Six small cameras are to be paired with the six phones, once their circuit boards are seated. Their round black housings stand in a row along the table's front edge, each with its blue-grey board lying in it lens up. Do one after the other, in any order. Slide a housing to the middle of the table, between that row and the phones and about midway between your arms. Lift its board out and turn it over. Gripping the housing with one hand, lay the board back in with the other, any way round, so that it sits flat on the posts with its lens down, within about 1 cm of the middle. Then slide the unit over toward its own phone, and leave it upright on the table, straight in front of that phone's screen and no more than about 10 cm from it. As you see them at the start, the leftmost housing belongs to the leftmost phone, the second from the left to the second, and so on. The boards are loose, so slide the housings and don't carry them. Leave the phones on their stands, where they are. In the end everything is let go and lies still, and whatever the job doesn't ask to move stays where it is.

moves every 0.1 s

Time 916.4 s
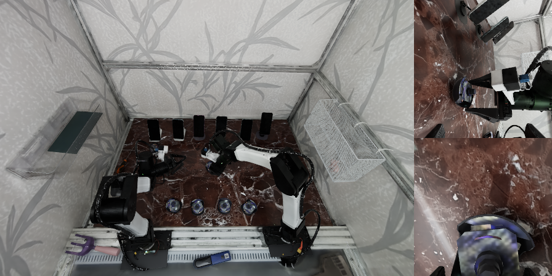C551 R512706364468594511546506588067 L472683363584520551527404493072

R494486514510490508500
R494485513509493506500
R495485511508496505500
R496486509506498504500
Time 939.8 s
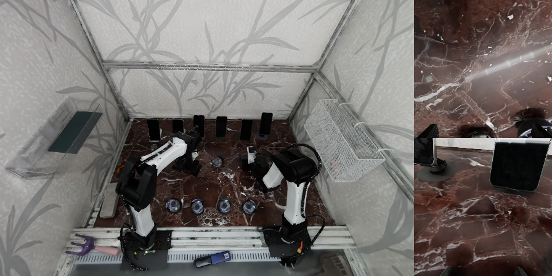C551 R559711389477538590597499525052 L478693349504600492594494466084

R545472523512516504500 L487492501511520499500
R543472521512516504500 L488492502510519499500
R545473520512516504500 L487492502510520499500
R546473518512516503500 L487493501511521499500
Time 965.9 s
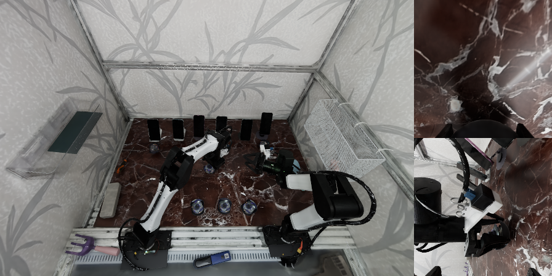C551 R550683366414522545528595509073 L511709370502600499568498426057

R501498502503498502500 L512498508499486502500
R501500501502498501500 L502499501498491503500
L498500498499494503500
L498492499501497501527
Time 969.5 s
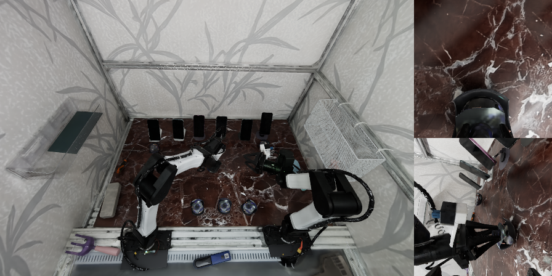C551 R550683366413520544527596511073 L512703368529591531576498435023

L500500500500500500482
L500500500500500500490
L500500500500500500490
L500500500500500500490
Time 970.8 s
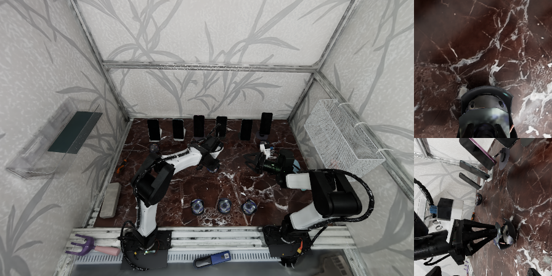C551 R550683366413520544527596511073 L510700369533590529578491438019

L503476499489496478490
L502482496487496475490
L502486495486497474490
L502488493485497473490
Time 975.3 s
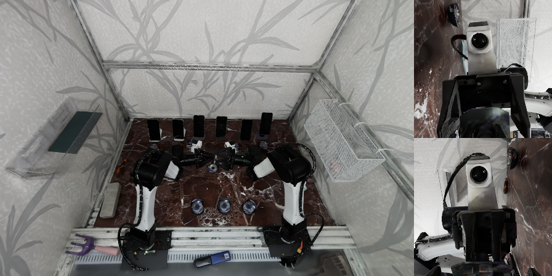C551 R512682367400498509498600496073 L511683369599499517499400500019

R500499499500500500495
R500499499500500500490
R500500499500500500490
R500500499500500500490
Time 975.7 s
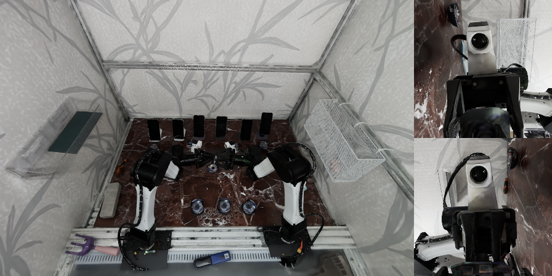C551 R511682367400498509498600495060 L511683369599499517499400500019

R501500499500500500490
R501500499500500500490
R501500499500500500490
R501499499500500500490
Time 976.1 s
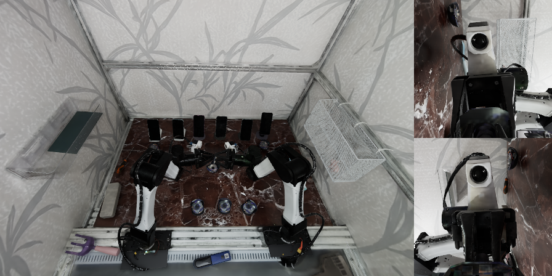C551 R511682367400498509498600496046 L511683369599499517499400500019

R501499500500500500490
R501500500500500500490
R501500500500500500490
R501500500500500500495
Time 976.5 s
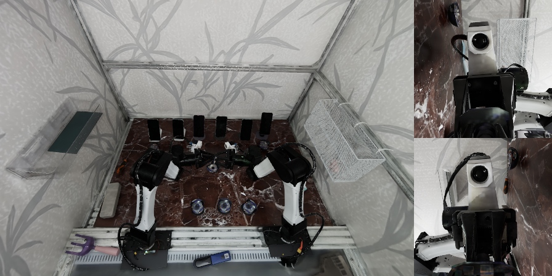C551 R511682367400498509498600496043 L511683369599499517499400500019

R500500500500500500495
R501500500500500500495
R501500500499500500505
R503500498 L500500498500501500514
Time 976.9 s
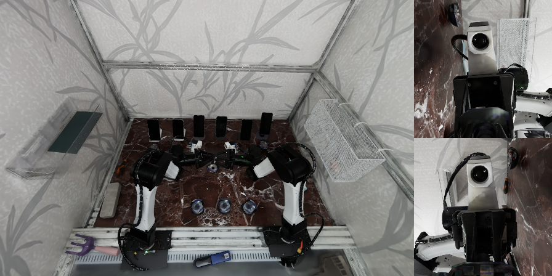C551 R511682367400498509498600496043 L511683369599499517499400500019

R504501496 L499499497500503500508
R505500496 L497499497
R505497498 L495498499
R508495499501500498500 L490495501504500501500
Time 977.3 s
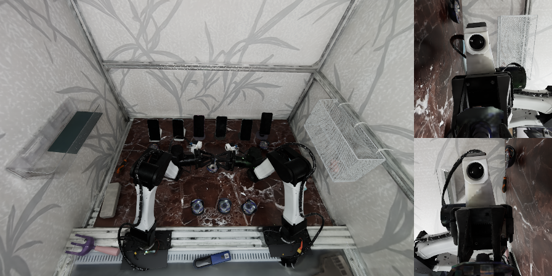C551 R512684366400498509498600494043 L510683368599499514499400501027

R512493498502500496500 L486492501506499502500
R509489504501502491500 L486494500511497506540
R503486510501504487500 L488495498515495510540
R497492509497504482500 L495497492520495514540
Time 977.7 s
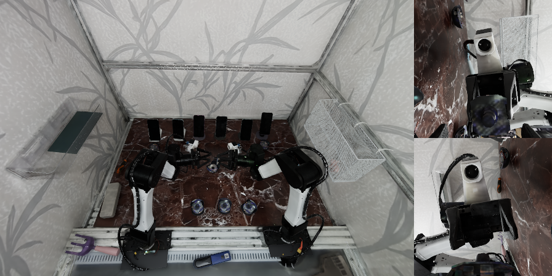C551 R515681366401507511506600493043 L506683368598503517504400492071

R495500509493504478500 L499503489522495516528
R496509506489504475500 L500508488522494518519
R497514502487504474500 L499512489522494519505
R500515500486505473500 L498512490522494519500
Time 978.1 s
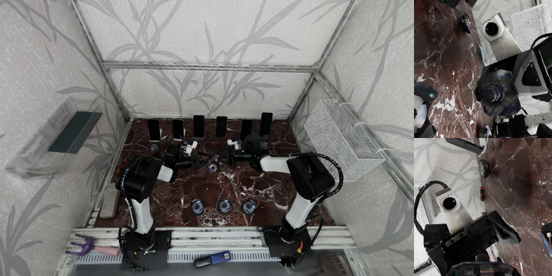C551 R513681369405528514526595484043 L504684365596514524520406472094

R502513500487505472500 L497511491523493520500
R503514500486505472500 L496510492523493520500
R504516500486504473500 L496509492524493520500
R505516498486504472500 L495508493524493520500
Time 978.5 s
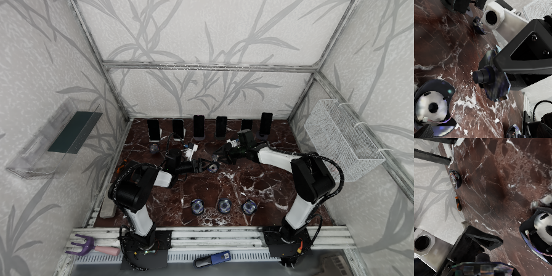C551 R512684371416552514547584471043 L503687361591524533538419455094

R506518497485504471500 L494509493524492520500
R507519496483505471500 L496507497525492519500
R508519495482506471500 L498505501526492518500
R509518494482507471500 L501510505526492518500
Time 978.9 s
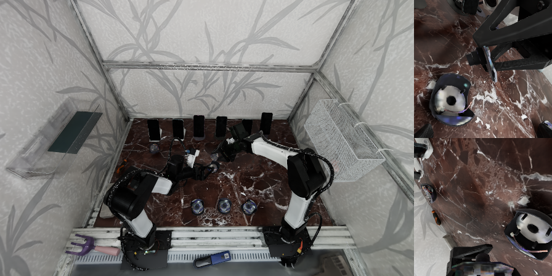C551 R512687373432572511563566459043 L503692358584533543554438443094

R509518493482507470500 L503513507526492519500
R509520490483506470500 L504513509527492519500
R509523488483506470500 L503514510526491519500
R510526486483506470500 L502511511527491518500
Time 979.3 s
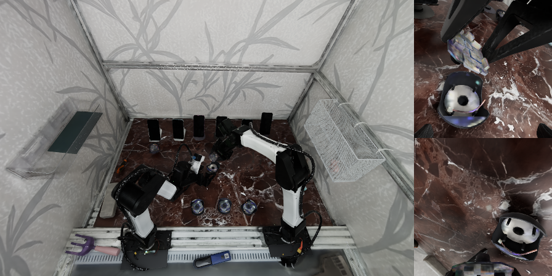C551 R510691374452588504575543449043 L505698358576538553565462434094

R510526485483507470500 L503508512527491518500
R510524485483507471500 L506502517527491515500
R511521484484506473500 L509496521526491512500
R513514484487505479500 L507490520521493507500
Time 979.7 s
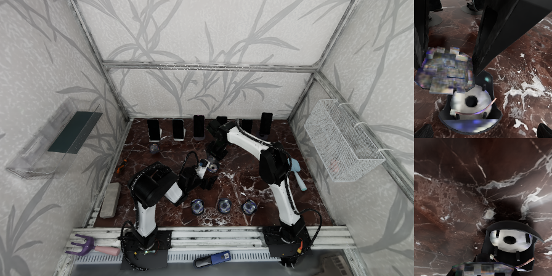C551 R508698373472596495579520442043 L507704359567538564572487432094

R515509484490504483500 L505488521517494503495
R515503486492503487500 L503489518513495501495
R511501490494502490500 L503496514509495501491
R508502491495501491500 L503498511507496501494
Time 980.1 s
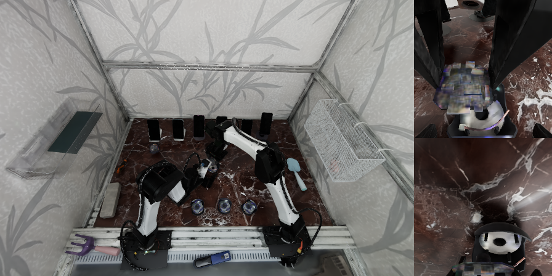C551 R509699372479598492578511439043 L507705363564534569575495434087

R507503490495501492500 L504496509506497501500
R506503490495500493500 L504496507505498500500
R506502491496500494500 L503497506504498500500
R506502493496500496500 L502500504503498500500
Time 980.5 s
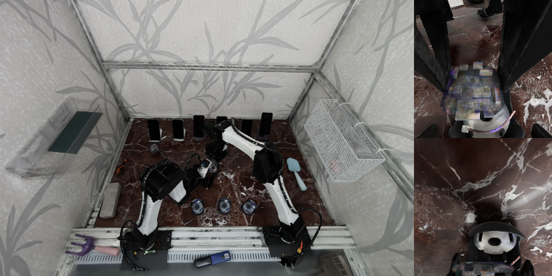C551 R510700371484598489579506439043 L507707364562534571576497435084

R505501495497500497500 L502499504503498500500
R503500497 L503497504503498500500
L504494504503499500500
L504493504503499499500
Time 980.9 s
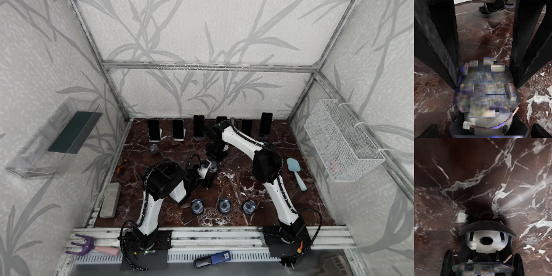C551 R511700369486598487579503438043 L507708364561535571577498436084

L504493504503499499500
L504493503503499499500
L504494503
L502496502
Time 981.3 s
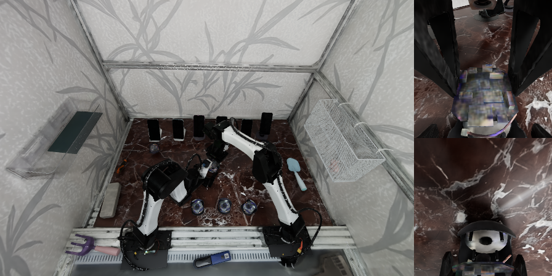C551 R511700369486598487579503438043 L508707365561533572577498436084

L501498501
hold
hold
hold
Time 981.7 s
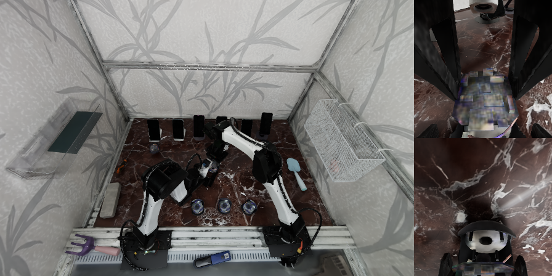C551 R511700369486598487579503438043 L508706365560532573577499436084

hold
R499503500501501500500 L500501500500500500474
R499507499501502501500 L500501500500500500474
R500511498500503500500 L500501500500500500487
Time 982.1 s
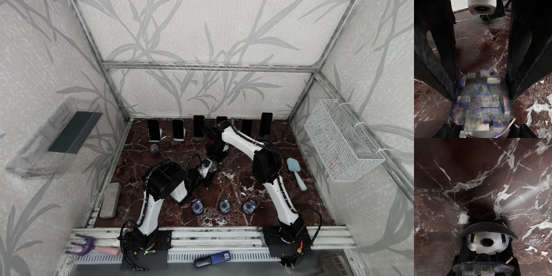C551 R511701370486598487578503438043 L508706365560532573577499436063

R501512496499503499500
R500508497
R499508497
R501511496 L500500500500500500506
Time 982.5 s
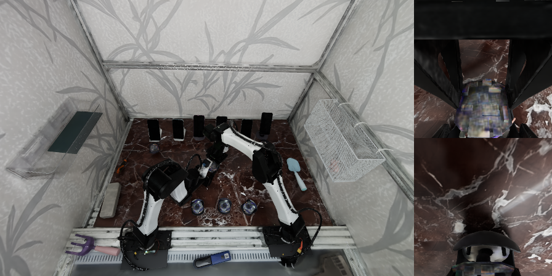C551 R511704370486598487577503436043 L508706365561532573577499436063

R500509496
R499507498500501500500
R499506499
R500505499
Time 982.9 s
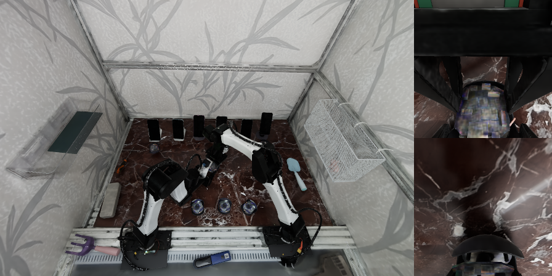C551 R511705369486598488577503436043 L508706365561532573577499436063

R501506498
R501506497
R502505497
R502505497
R502505497
R502505497
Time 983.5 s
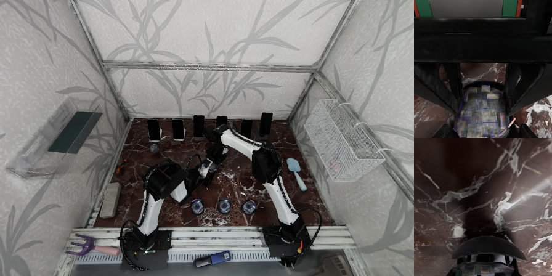C551 R510706369485598488576503435043 L508706365561532573577499436063

R502503498
R501501499
hold
hold
hold
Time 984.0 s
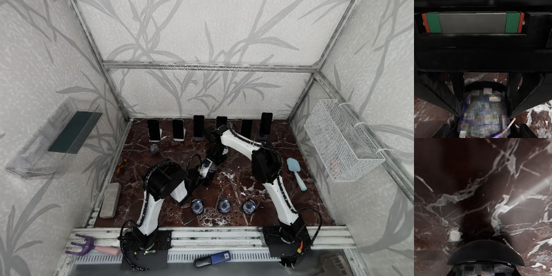C551 R511707369486598487576503435043 L508706365561532573577499436063

R500499500501500500514
R500499500501500501512
R500499500501500501508
R500498500
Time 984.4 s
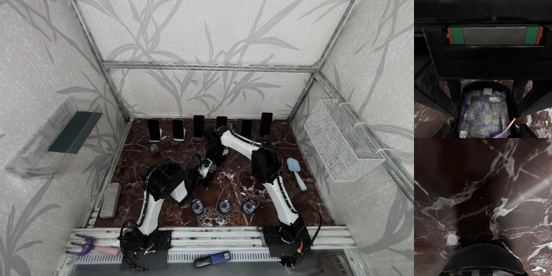C551 R511708369486598487576502435054 L508706365561532573577499436063

R499495501
R499495501
R500490502 L500499500
R500486504 L500497500501500500500
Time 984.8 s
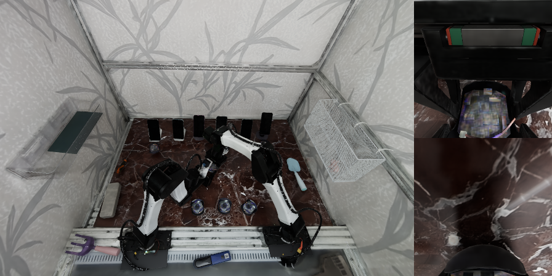C551 R511708369486598488576503435054 L508706365561532573577499436063

R501482505 L500498500
R502478505 L500497500
R507473507501499501500 L500498500
R512468507501498500500 L500498500
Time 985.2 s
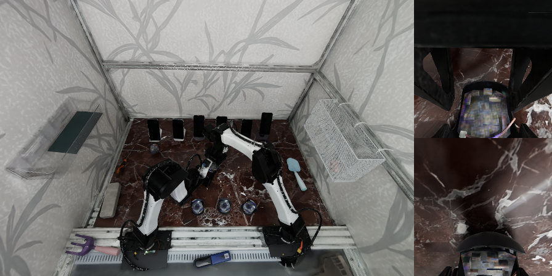C551 R510703370485598489576504436054 L508706365560532573577499436063

R522467503501494499500 L500498500
R530471498500489498500 L500497500
R537477494502482497530 L497498503
R539482493504477498530 L494498505500498499500
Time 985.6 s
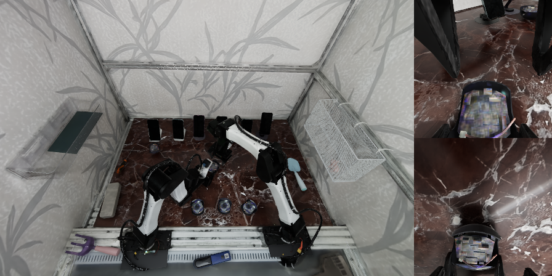C551 R518696370488599488582504443075 L508706365560532573577499436063

R540486493505473498517 L491498507
R539487495506471499500 L489498509500497499500
R533489497507469500500 L479498516500494499500
R528490496507469500500 L471498521500491499500
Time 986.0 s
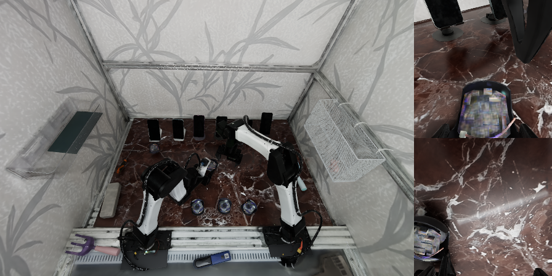C551 R528694366493599488593502463084 L506706367559532575579499438063

R519492496507470501500 L464498524500489499500
R512494495506472501500 L461498525500488499500
R508495496505476501500 L463498523500489499500
R506496495505477502500 L461498522500489499500
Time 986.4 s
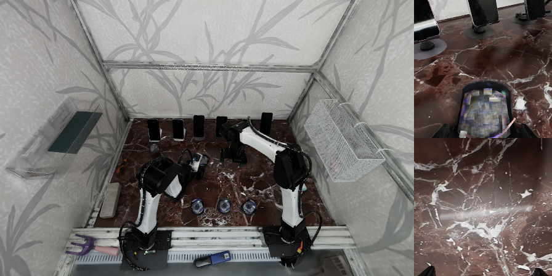C551 R534693362496599490600503491084 L493706376548532582586500450063

R506496494505478502500 L460498521500489499500
R505495494505479502500 L460498520500489499500
R504494494505478502500 L459498518501489499500
R503494493505477502500 L459498517501489499500
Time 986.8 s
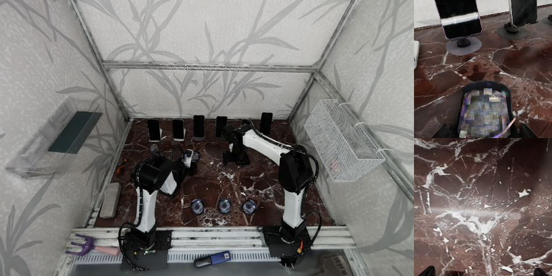C551 R537693359497600491599503510084 L480706382537532587592500461063

R503495492504478502500 L460498516501489499500
R504495493504477502500 L458498515500489499500
R504496493504477502500 L456499514500489499500
R505496493504478502500 L458499513500489499500
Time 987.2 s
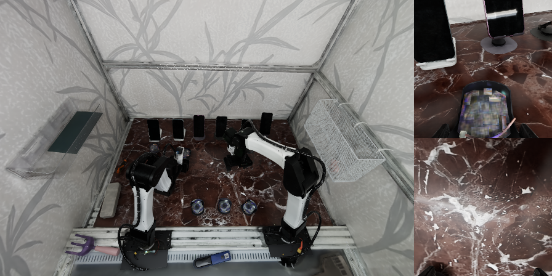C551 R539693355498600493595504530084 L467706386526532591596500473063

R505496492504476502500 L460502517499490500500
R506496491505473503500 L463504521498490500500
R504496494504479503500 L474504518498493500500
R504496493504477503500 L485506518497496500500
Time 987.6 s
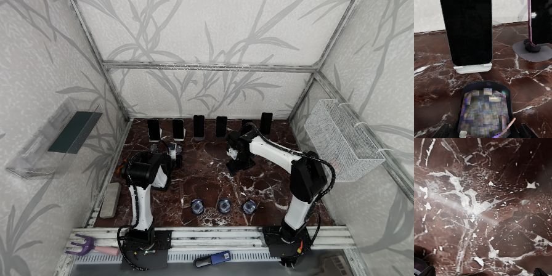C551 R542693352499600495587504549084 L457705392517531594598500483063

R504496494505475503500 L494508518496498500500
R507497490505472502500 L497505520498499500500
R507496489505470502500 L497501518500499499500
R506496489505469502500 L495502510
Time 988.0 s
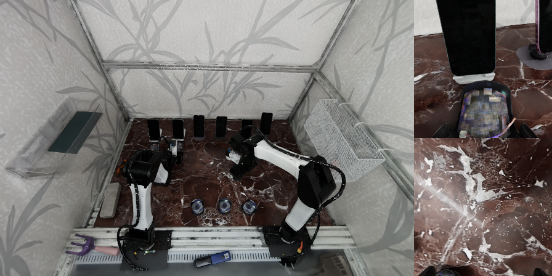C551 R545693348499600497573503569084 L457705398516531594599500483063

R506497489504468502500 L495503505
R505499486504468502500 L494504502
R505500484503468502500 L495503502
R503501481502468502500 L495503502
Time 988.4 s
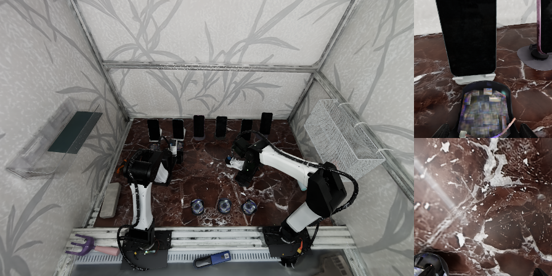C551 R549693342500600499550501587084 L457706398516531594599500483063

R502502480502468501500 L495502502
R501503478501468501500 L496502502
R502504477501468501500 L498501502
R502504477501469501500
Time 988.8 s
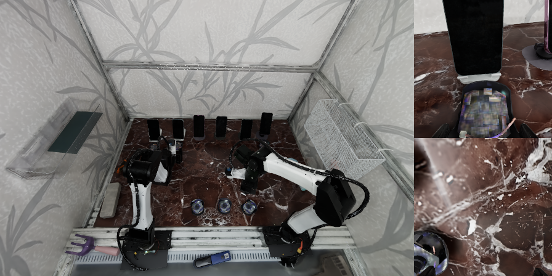C551 R551695335500600500522500598084 L456706399515532594599500484063

R502503477501469501500
R502503477500469501500
R503504477500469500500
R503505476500469500500
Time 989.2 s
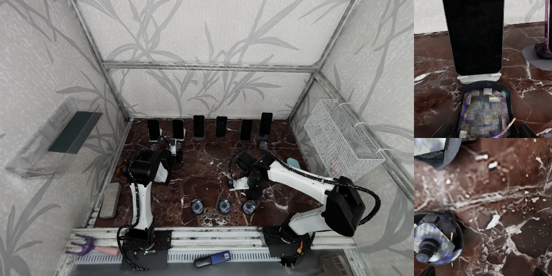C551 R553696327501600500493500600084 L456706399515532594599500484063

R504505475499469500500
R504504476499471500500
R504503478499474500500
R504503481499478500500
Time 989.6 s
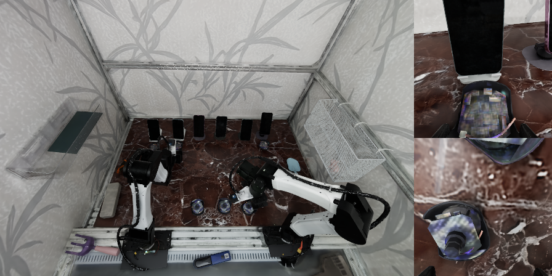C551 R554697320502600501466500594084 L456706399515532594599499484063

R503503484499481500500
R502503486499483500500
R501502488498485500500
R501502489498486500500
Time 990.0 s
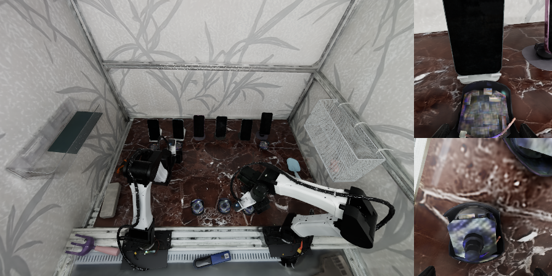C551 R555698316502600501452500588084 L456706399515532594599499484063

R500502491499489500500
R501502489499490500500
R500502489499491501500
R500501492498494501500
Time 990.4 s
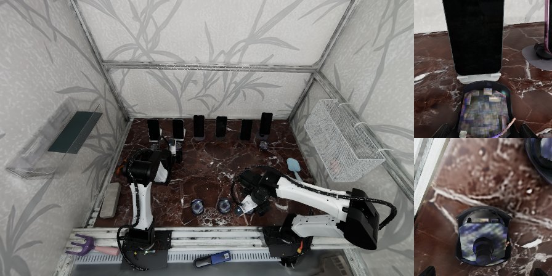C551 R555699314502600502444499583084 L456706399515532594599499484063

R500501495498496500500
R499501496498497500500
R499501497
R500501497
